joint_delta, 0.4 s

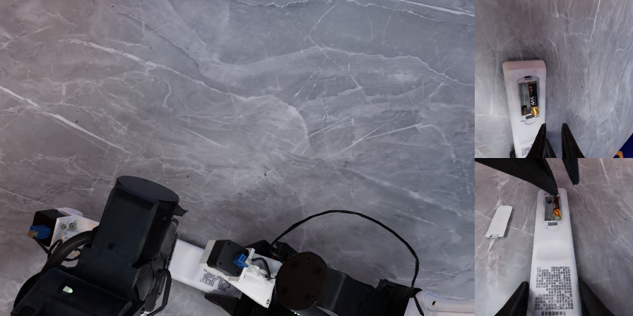R joints 48 101 24 41 -2 2, 246 -17 16, 50 63 -59, 76 -65 -5, 48. L joints -42 99 63 -27 -6 -95, 312 49 72, 41 -21 -89, 71 -54 46, 17. Camera 150 -3 768, 30 -10 -95, -32 -95 0

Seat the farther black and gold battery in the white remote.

R500500500499506500456 L520637747197560546499
